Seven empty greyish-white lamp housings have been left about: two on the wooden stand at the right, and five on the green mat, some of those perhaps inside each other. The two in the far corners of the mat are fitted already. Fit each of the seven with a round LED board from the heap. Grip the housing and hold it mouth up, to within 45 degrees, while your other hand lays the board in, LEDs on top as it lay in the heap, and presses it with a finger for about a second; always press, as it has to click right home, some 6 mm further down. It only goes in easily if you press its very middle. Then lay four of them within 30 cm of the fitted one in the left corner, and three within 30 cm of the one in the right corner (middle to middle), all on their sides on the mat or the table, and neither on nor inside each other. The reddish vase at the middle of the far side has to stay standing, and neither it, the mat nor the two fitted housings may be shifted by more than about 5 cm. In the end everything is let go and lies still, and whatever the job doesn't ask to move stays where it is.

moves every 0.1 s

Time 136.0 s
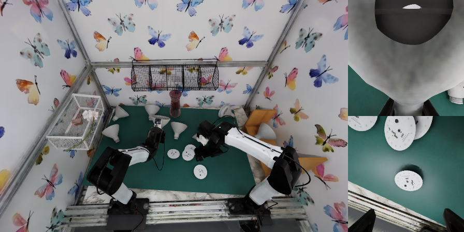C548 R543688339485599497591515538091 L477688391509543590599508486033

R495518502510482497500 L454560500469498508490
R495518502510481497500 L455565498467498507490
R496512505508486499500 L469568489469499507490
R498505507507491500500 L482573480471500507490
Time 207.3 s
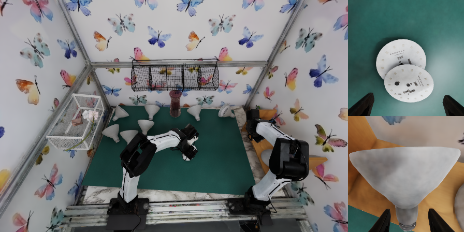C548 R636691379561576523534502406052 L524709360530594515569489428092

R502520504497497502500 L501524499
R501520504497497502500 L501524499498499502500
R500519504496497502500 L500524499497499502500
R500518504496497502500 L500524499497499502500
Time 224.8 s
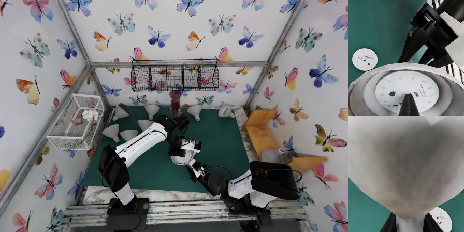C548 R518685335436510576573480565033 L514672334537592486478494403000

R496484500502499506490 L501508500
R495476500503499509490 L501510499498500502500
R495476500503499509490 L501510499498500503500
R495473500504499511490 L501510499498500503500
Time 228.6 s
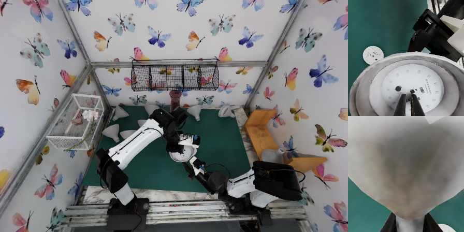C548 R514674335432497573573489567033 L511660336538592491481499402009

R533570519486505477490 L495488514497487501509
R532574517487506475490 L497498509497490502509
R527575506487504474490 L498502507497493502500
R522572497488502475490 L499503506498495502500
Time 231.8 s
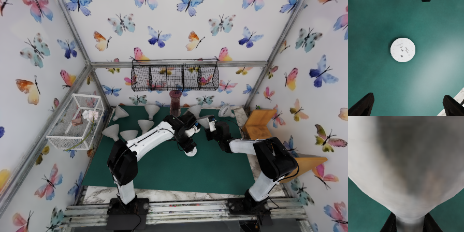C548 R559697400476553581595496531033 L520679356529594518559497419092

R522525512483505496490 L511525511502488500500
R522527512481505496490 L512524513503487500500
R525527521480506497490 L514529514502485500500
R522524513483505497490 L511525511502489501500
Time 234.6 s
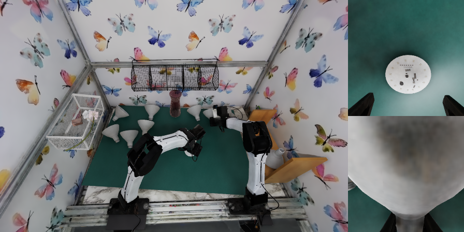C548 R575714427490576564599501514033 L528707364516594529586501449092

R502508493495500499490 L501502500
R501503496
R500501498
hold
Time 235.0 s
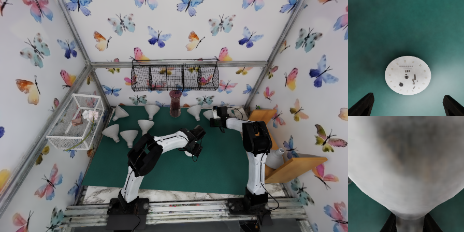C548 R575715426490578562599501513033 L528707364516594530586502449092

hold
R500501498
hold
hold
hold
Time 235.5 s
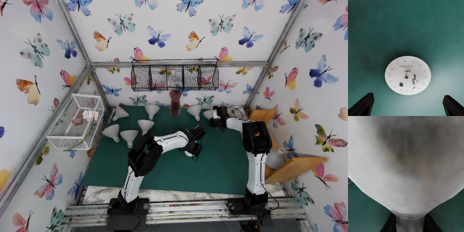C548 R575715426491578562599501513033 L528707364516594530586502449092

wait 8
R501501499500500500520
R501501499500500500520
R502496492498500499518
R502489489499499499500
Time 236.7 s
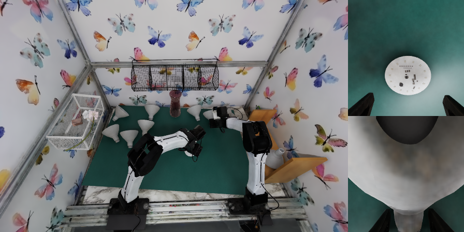C548 R576716424491581558599501513051 L528707364516594530586502449092

R504478481497497496500
R506465475497496494500
R510453474496492490500
R513450474495490486500
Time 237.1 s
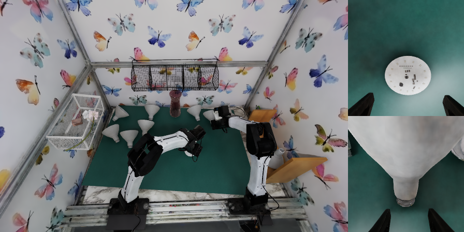C548 R578711416495586551598496517051 L528707364516594530586502449092

R517457471492488484500
R520463469490487482500
R523465467489486482500
R526465466488486482500
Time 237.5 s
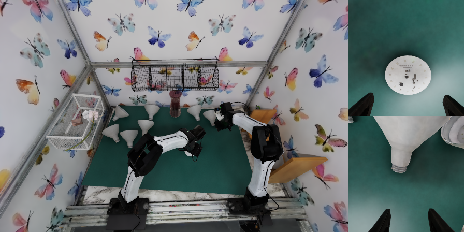C548 R583703406504592539594483530051 L528707364516594530586502449092

R528465466488487482500
R529466465488487482500
R521473475493490487500
R522473474492490487500
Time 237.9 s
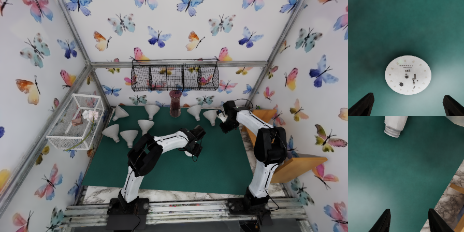C548 R591697396515595527586474543051 L528707364516594530586502449092

R524472474492489486500
R519475481494491489500
R521472478494491488500
R524470476492490487500
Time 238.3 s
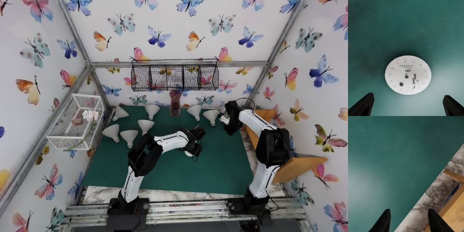C548 R597694388524595518579470554051 L528707364516594530586502449092

R520474481494492490500
R523472478493491489500
R525472475491490487500
R528470470489489485500
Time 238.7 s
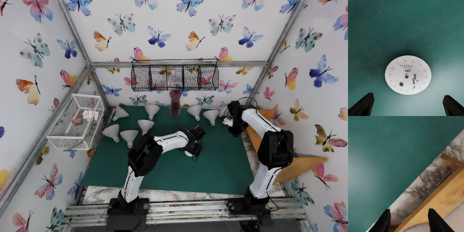C548 R603689381534594510570468564051 L528707364516594530586502449092

R531468467487488483500
R532468466486488483500
R532469465485488483500
R532470465484488483500
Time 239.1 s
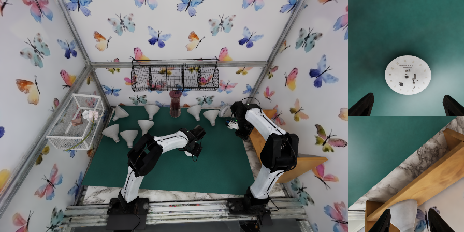C548 R612682372548588501558468575051 L528707364516594530586502449092

R532472464483488483500
R532474464482488482500
R533476463480488482500
R532477465480489482500
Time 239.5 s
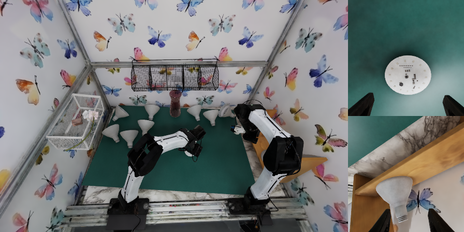C548 R621676363561579493545473586051 L528707364516594530586502449092

R532478467480489482500
R531479469480489482500
R531480471480490482500
R523484479486492487500
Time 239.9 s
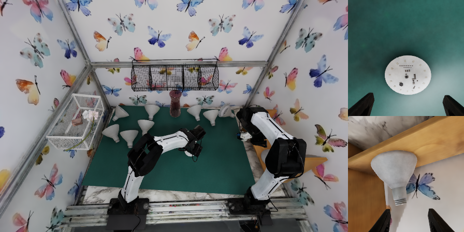C548 R629673355573566485533484593051 L528707364516594530586502449092

R521487481486493488500
R519490483486493489500
R518492484487494490500
R516495486489495491500
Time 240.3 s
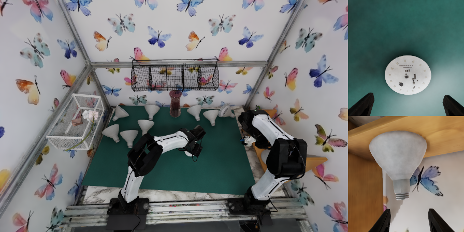C548 R634672351580557481528493596051 L528707364516594530586502449092

R514496489492496492500
R512497491493496493500
R510497494495497495500
R509497494497498496500
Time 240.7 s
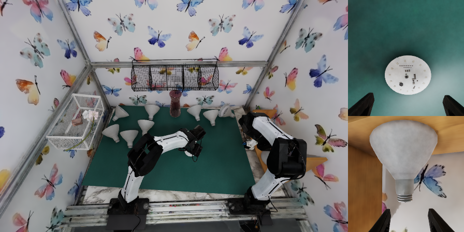C548 R637673349583552479525499597051 L528707364516594530586502449092

R508498493498498497500
R508500492498499498500
R507498493
R506496495
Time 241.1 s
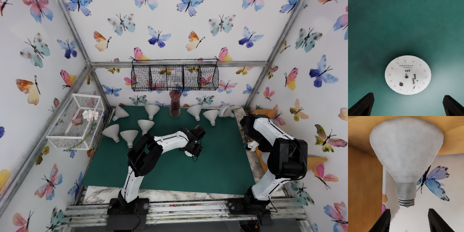C548 R639675348583552478525500597051 L528707364516594530586502449092

R504495496
R503495496
R502495496
R502495496
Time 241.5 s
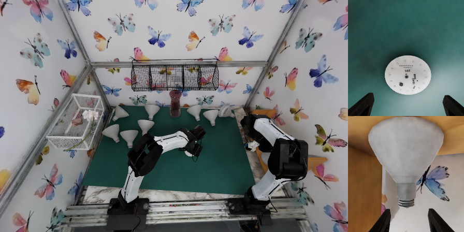C548 R639674348583551479525500597051 L528707364516594530586502449092

R502495496
R502496497
R501498498
hold
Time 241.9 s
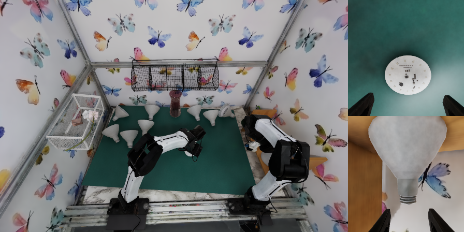C548 R640673347584550479524500597051 L528707364516594530586502449092

hold
hold
R505506498 L501506503
R510512497 L501512505502500499500
R514515497 L502517506
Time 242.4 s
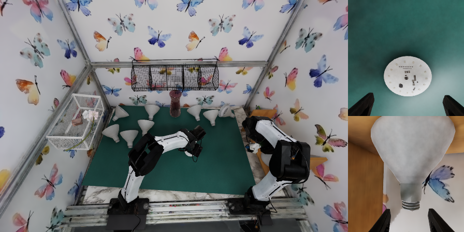C548 R641676345584550477525502597051 L528709364516594530586502449092

R514513500 L503518506
R512510503 L503516507
R509508505503498500500 L503512507503500498500
R508507505502498500500 L502510506503500498500
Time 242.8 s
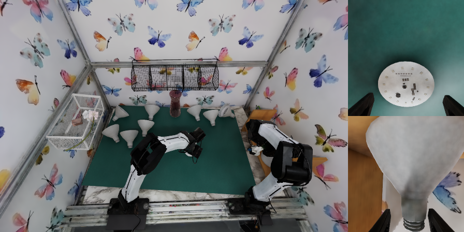C548 R645679344583550477525502597051 L529713365517594530586501448092

R507506505 L501509506
R507506504 L501509506
R506505504 L501509505
R505504504 L499508505
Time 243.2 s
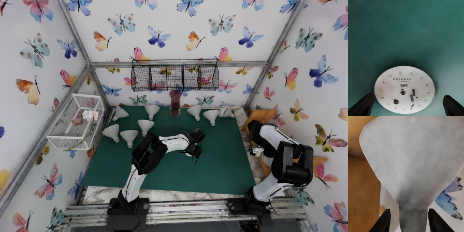C548 R647681344583550478524503597051 L530715366518593531586501448092

R505503504 L499508505
R504501503 L498506504
R502500503 L498505504
R501499503 L497503503
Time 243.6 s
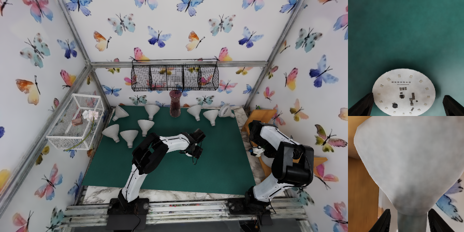C548 R648682344584551478524503597051 L531716366518593531586500448092

R501499503 L497503503
R501500503 L497503503
R501500503 L497503503
R500500502 L497503503
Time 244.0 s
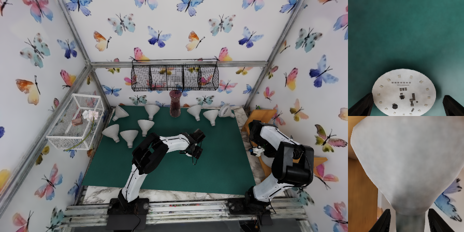C548 R648682345584551479523502597051 L530716366518593531586500448092

L497502503
L498501502
L499500502
hold
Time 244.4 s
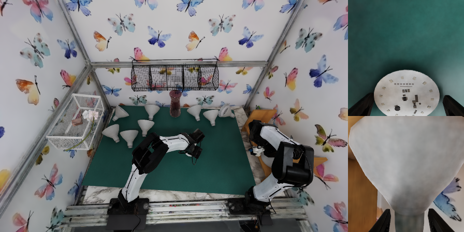C548 R648682345584551479523501597051 L530717367518593532586501448092

hold
hold
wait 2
R500500500501500500460 L500499500500500500479
R500500500501500500460 L500499500500500500479
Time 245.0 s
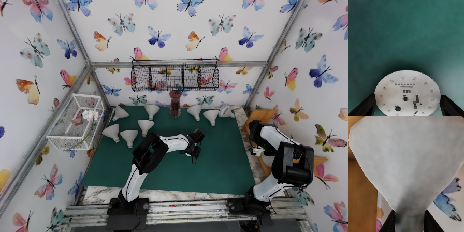C548 R648682345584550479523501597035 L530717367518593532586501448081

R498493497499500502466 L498492497499501501488
R496487495496500504466 L497485494498501502494
R490479497500500509466 L495475494498503501494
R485472501504499514490 L495466495498505500494
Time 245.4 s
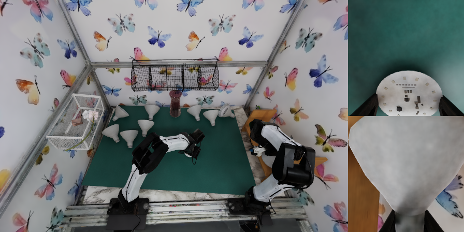C548 R647678344582553479523503597034 L528717366515594530585503447078

R476472504509499520490 L493459498499507498504
R468476505511497523490 L493452501500508496500
R460487507510496526490 L491451502501508495500
R455494508510495528490 L490453501500509495500
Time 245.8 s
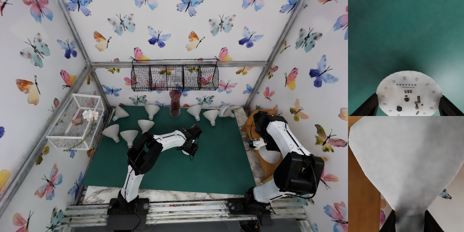C548 R640670346572569489521494598034 L524709367516595528582503443078

R450501510510496529490 L488457500499509495500
R447503512511496529490 L487459500499510495500
R459503509508498522490 L493466498500508496500
R459504510508498522490 L493465498500508496500
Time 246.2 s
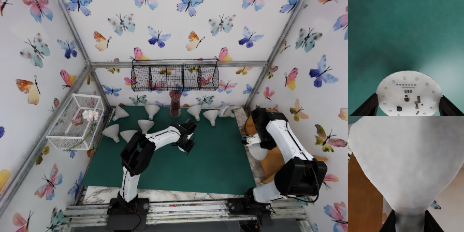C548 R627670349555583498518491598034 L518703368518595526579502438078

R456505512508499523490 L493464497500508495500
R460504512508499520490 L494466498500507495500
R456503514509499521490 L491464500501506494500
R454504515510499522490 L491463500501507494500
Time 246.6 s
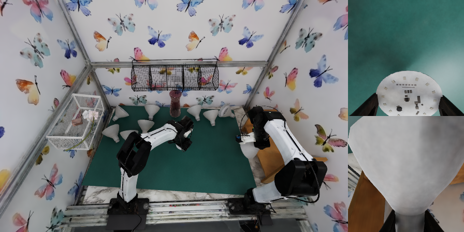C548 R617672351541591503518489598034 L514699369519595524576501435078

R456503515510499521490 L492465498501507494500
R453504518510499522490 L491464499501507494500
R450506519510499523490 L491464498501507494500
R452506519509498522490 L492465498501507495500
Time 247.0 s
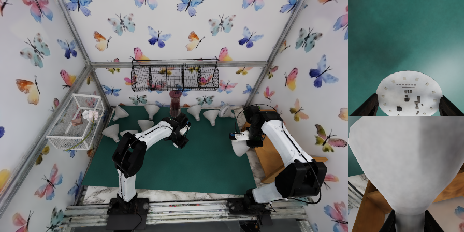C548 R606674354526596510518486597034 L510694370521595522573500431078

R450507519509498523490 L490465498501507495500
R448508518508498524490 L490465497501507494500
R449508518508498523490 L490466497501507494500
R446507519508498524490 L489465497502507494500
